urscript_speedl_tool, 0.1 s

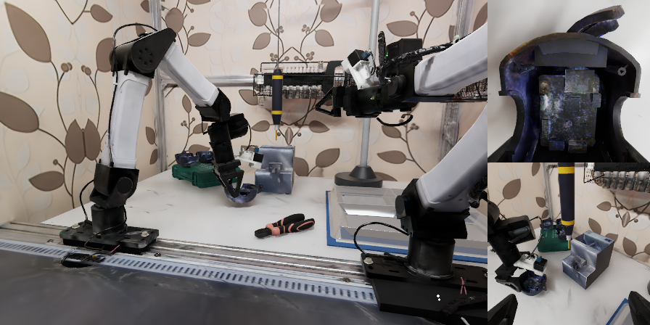R 226 -2 750, -53 14 84, 85 2 53, 97. L -37 237 843, 20 98 4, 31 -3 -95, 76. Camera 287, 0 18 98, 100 0 0

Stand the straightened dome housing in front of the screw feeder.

speedl(in_tool([0.000, 0.000, 0.000, 0.00, 0.00, 0.00]), a=5) # right
rq_move(0) # right
speedl(in_tool([0.000, 0.000, 0.000, 0.03, 0.00, 0.02]), a=5) # left
rq_move(92) # left
